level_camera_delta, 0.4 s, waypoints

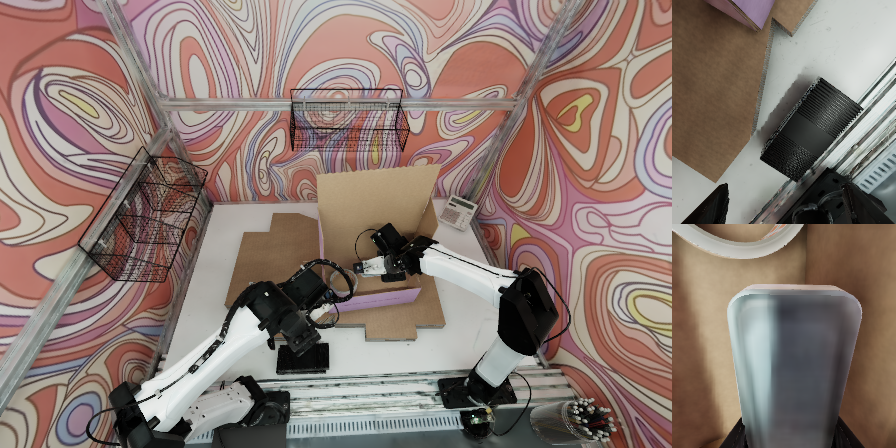R 168 768 462, -7 91 42, -12 -42 90, 48. L -79 703 238, 9 98 17, 61 8 -79, 70. Camera 887, 1 77 64, 100 -1 0

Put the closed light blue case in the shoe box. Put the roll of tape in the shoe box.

R504548499495499499512 L499502501501498499501
